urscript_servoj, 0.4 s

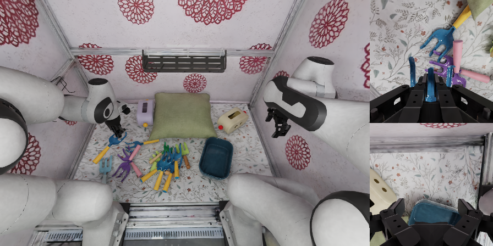R joints -10 -42 -14 -156 -10 115 31, 297 -441 302, 0 1 -100, -100 4 0, 85. L joints -5 -16 3 -158 7 139 -19, 364 303 169, -6 6 -100, -54 -84 -2, 9. Camera -129 -35 868, 63 -2 -78, -2 -100 1
servoj([-0.1790, -0.7252, -0.2361, -2.7248, -0.1665, 2.0067, 0.5363]) # right
rq_move(0) # right
servoj([-0.0850, -0.2803, 0.0537, -2.7622, 0.1169, 2.4200, -0.3339]) # left
rq_move(227) # left

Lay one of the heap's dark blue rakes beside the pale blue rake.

servoj([-0.0157, -0.1086, 0.1028, -2.6159, 0.2164, 2.3981, -0.2558]) # left
rq_move(254) # left
